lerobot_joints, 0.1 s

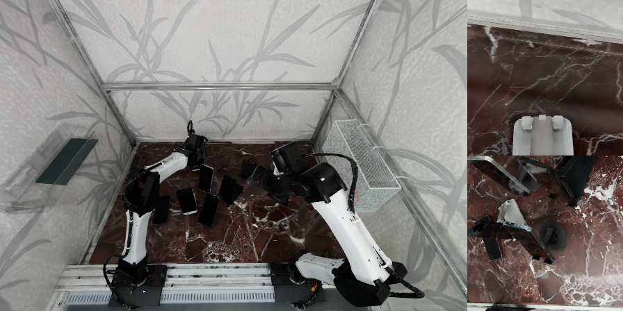R joints 32 69 95 -82 -8 56, 204 -151 333, 39 42 -82, -27 -80 -54, 93. L joints -23 127 99 -16 -24 -22, 568 143 115, 76 13 -64, 17 -99 0, 71. Camera -123 -57 890, 64 -1 -76, -1 -100 0
{"right_j1.pos": 31.7, "right_j2.pos": 69.0, "right_j3.pos": 94.5, "right_j4.pos": -81.8, "right_j5.pos": -8.2, "right_j6.pos": 56.2, "right_grip.pos": 98, "left_j1.pos": -22.6, "left_j2.pos": 127.2, "left_j3.pos": 99.0, "left_j4.pos": -16.2, "left_j5.pos": -23.9, "left_j6.pos": -22.2, "left_grip.pos": 75}

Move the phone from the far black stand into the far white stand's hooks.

{"right_j1.pos": 31.7, "right_j2.pos": 69.0, "right_j3.pos": 94.5, "right_j4.pos": -81.8, "right_j5.pos": -8.2, "right_j6.pos": 56.2, "right_grip.pos": 99, "left_j1.pos": -22.5, "left_j2.pos": 127.2, "left_j3.pos": 99.0, "left_j4.pos": -16.2, "left_j5.pos": -23.9, "left_j6.pos": -22.4, "left_grip.pos": 63}
